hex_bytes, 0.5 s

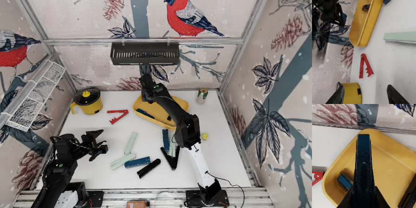R -41 705 657, -12 78 61, 99 4 14, 26. L -276 711 380, 53 38 76, 12 85 -51, 60. Camera 869, 0 76 65, 100 0 0

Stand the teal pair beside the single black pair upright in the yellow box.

76B842A4466C8D0928ED580080080080080080057B
